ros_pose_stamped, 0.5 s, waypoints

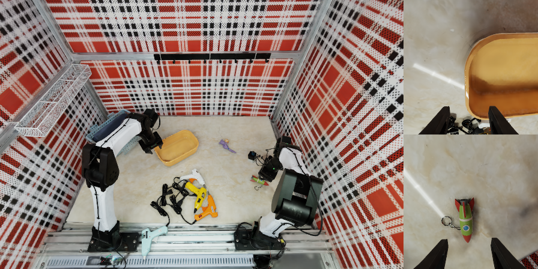R 278 -375 86, 14 15 -98, 82 -57 3, 52. L 408 175 116, 6 -9 -99, 55 -83 11, 44. Camera -126 -69 881, 64 0 -77, -1 -100 0
right_pose: {position: {x: 0.2781, y: -0.3751, z: 0.0859}, orientation: {x: -0.881, y: -0.462, z: -0.097, w: 0.034}}
right_gripper: {position: 0.0517}
left_pose: {position: {x: 0.4077, y: 0.1747, z: 0.1161}, orientation: {x: 0.956, y: 0.287, z: 0.018, w: 0.054}}
left_gripper: {position: 0.0441}

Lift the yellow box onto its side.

right_pose: {position: {x: 0.2795, y: -0.3740, z: 0.0390}, orientation: {x: -0.876, y: -0.470, z: -0.100, w: 0.037}}
right_gripper: {position: 0.0530}
left_pose: {position: {x: 0.4131, y: 0.1710, z: 0.0679}, orientation: {x: 0.956, y: 0.289, z: 0.017, w: 0.054}}
